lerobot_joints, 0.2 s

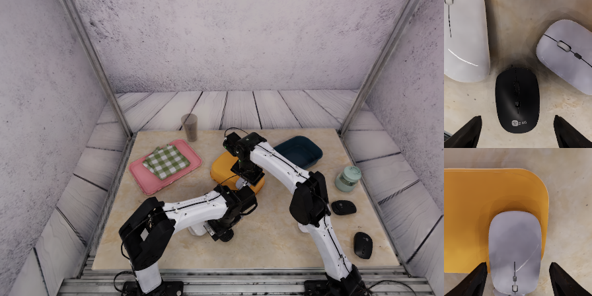R joints 39 135 131 -83 9 78, 388 -34 103, 15 -10 -98, -64 -76 -2, 66. L joints -53 100 69 -58 -10 -94, 208 71 57, 14 9 -99, 64 -77 2, 77. Camera -131 65 885, 66 1 -75, 0 -100 -1
{"right_j1.pos": 39.4, "right_j2.pos": 135.2, "right_j3.pos": 131.0, "right_j4.pos": -82.8, "right_j5.pos": 9.2, "right_j6.pos": 78.3, "right_grip.pos": 77, "left_j1.pos": -53.4, "left_j2.pos": 100.4, "left_j3.pos": 68.7, "left_j4.pos": -58.1, "left_j5.pos": -9.8, "left_j6.pos": -93.8, "left_grip.pos": 90}

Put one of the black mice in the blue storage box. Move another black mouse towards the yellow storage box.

{"right_j1.pos": 41.9, "right_j2.pos": 128.6, "right_j3.pos": 128.0, "right_j4.pos": -84.8, "right_j5.pos": 8.7, "right_j6.pos": 75.8, "right_grip.pos": 87, "left_j1.pos": -48.1, "left_j2.pos": 92.3, "left_j3.pos": 66.1, "left_j4.pos": -63.1, "left_j5.pos": -9.3, "left_j6.pos": -85.3, "left_grip.pos": 96}
